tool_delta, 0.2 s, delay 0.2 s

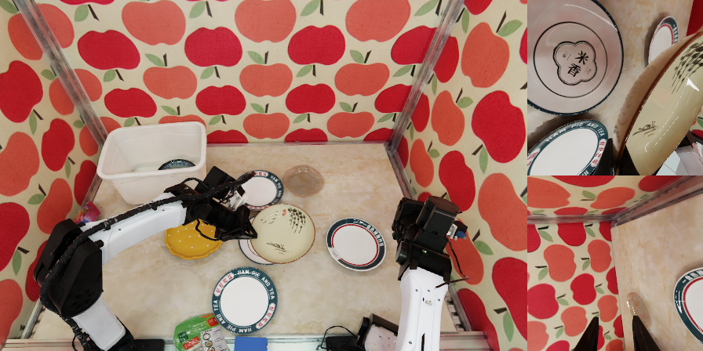R 354 638 431, 21 46 86, -11 89 -45, 32. L -37 722 399, 66 75 -2, 75 -66 -6, 6. Camera 858, -1 76 64, 100 1 0

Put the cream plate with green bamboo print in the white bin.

R500500500500500500501 L525480450497504494494
